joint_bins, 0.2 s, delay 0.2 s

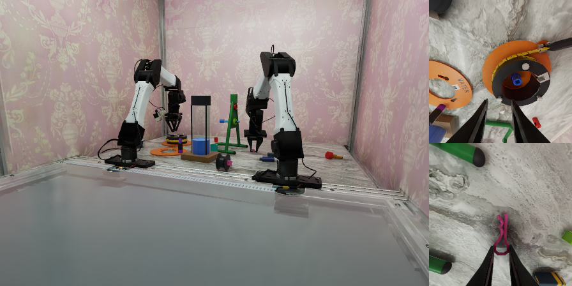R joints 27 111 73 -37 1 11, 361 -125 20, 22 8 -97, 28 -96 -1, 23. L joints 4 121 104 -73 0 -93, 405 326 90, 1 0 -100, 99 12 1, 37. Camera -796 -343 273, 92 33 -19, 34 -94 0

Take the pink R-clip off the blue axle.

128 128 128 128 128 128 0 128 127 128 128 128 127 103
